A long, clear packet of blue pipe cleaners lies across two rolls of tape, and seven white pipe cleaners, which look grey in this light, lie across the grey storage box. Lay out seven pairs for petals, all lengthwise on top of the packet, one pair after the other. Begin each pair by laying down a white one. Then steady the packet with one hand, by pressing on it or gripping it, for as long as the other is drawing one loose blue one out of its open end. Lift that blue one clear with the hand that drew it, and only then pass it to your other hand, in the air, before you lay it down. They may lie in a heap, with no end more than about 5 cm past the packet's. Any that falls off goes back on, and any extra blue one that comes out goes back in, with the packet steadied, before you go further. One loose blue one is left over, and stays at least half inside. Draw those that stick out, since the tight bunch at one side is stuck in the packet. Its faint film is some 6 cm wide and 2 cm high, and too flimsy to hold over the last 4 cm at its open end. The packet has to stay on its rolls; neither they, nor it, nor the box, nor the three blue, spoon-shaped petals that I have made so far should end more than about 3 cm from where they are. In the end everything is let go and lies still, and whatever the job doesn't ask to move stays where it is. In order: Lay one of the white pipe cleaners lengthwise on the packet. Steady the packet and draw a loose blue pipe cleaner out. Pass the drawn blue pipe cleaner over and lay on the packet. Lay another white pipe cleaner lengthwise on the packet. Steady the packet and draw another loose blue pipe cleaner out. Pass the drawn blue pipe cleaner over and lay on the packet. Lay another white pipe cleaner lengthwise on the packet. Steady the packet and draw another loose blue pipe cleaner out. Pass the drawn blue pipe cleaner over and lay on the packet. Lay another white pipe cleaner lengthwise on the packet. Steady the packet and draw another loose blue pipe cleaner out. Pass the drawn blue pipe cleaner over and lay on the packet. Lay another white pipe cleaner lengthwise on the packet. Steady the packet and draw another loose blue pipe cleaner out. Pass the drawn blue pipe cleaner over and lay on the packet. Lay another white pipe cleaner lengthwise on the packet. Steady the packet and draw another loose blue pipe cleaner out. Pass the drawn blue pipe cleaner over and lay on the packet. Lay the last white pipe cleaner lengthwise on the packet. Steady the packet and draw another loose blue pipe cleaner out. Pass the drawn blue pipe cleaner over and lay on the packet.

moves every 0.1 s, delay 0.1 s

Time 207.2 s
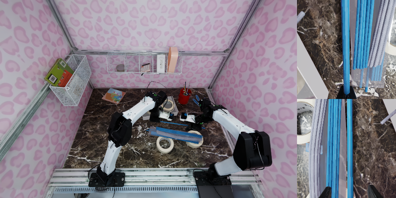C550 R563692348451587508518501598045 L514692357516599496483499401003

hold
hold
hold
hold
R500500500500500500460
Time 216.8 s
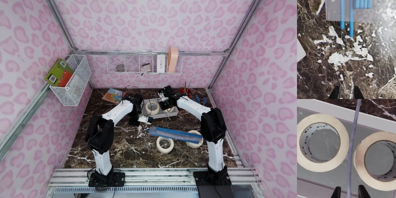C550 R528696393479588543590501543021 L481697354514599496482499402018

hold
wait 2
R501512500
R500524500
R501531498
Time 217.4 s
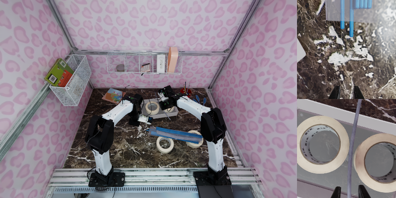C550 R527696395478587545590501543021 L481697354514599496482499402018

R502535496
R502527497
R501519498
R501511498
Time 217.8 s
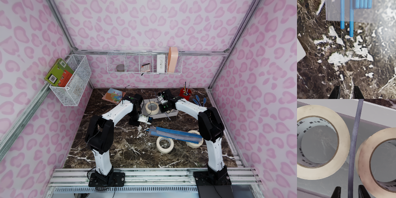C550 R527705394478587544590501543021 L481697354514599496482499402018

R502509497
R503508496
R503509495
R504509494
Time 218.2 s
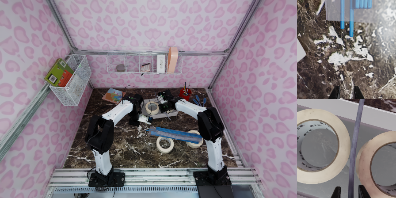C550 R527705395478586545590501543021 L481697354514599496482499402018

R503508494
R502505496499500499479
R500502498499500499479
R500499500500500500494
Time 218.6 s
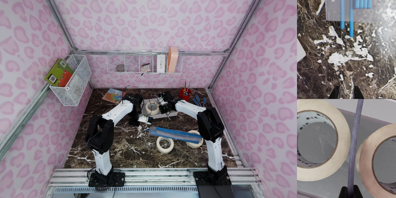C550 R528707393479588543590501543005 L481697354514599496482499402018

hold
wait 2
R500489500500498500499
R500479500500496500499
R502462494500488500499
